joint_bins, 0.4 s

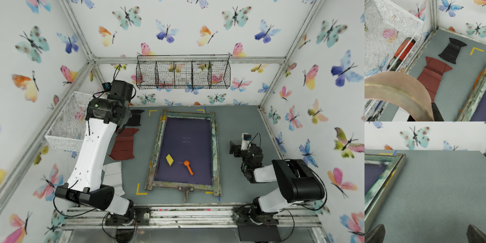R joints 2 90 14 57 0 0, 359 -291 90, 94 3 -33, 3 -100 0, 94. L joints -12 87 114 -81 -36 -28, 331 334 387, 58 49 -65, 53 -84 -16, 13. Camera -112 48 870, 63 0 -78, -1 -100 0

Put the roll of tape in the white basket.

128 128 128 128 128 128 255 153 142 139 143 82 123 0
